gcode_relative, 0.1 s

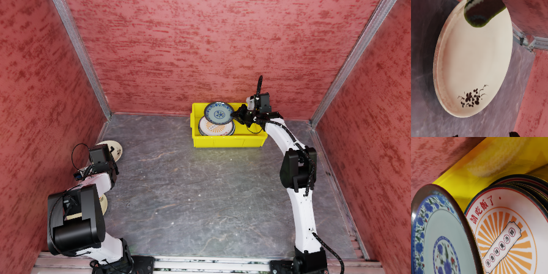R 631 -95 143, 57 60 -55, -5 -65 -76, 5. L 378 454 95, 68 39 -62, 53 31 79, 31. Camera -114 56 883, 63 -2 -78, 2 -100 4

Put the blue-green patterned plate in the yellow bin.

T1 G91 G1 X2.0 Y1.4 Z-6.2 A-0.6 B-0.5 C1.1 S0.0
T2 G91 G1 X0.1 Y2.1 Z-7.8 A0.0 B0.0 C0.0 S30.3
